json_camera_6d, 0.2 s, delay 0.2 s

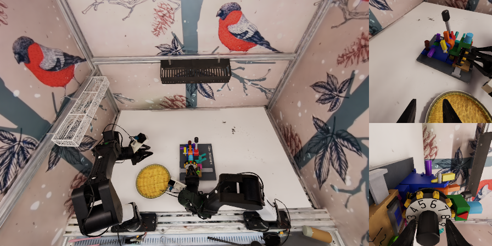R 35 244 834, 0 -72 69, 2 -69 -72, 35. L -176 139 796, 77 2 64, 46 68 -57, 32. Camera 883, -1 -64 -77
{"right": {"position": [0.035, 0.244, 0.834], "rotation": [-1.000, -0.011, -0.012, 0.016, -0.691, -0.723], "gripper": 0.035}, "left": {"position": [-0.176, 0.139, 0.796], "rotation": [0.444, -0.735, -0.513, 0.458, 0.678, -0.575], "gripper": 0.032}}

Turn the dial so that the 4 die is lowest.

{"right": {"position": [0.033, 0.246, 0.836], "rotation": [-1.000, 0.013, -0.020, 0.006, -0.691, -0.723], "gripper": 0.035}, "left": {"position": [-0.176, 0.139, 0.796], "rotation": [0.443, -0.735, -0.513, 0.458, 0.677, -0.576], "gripper": 0.032}}
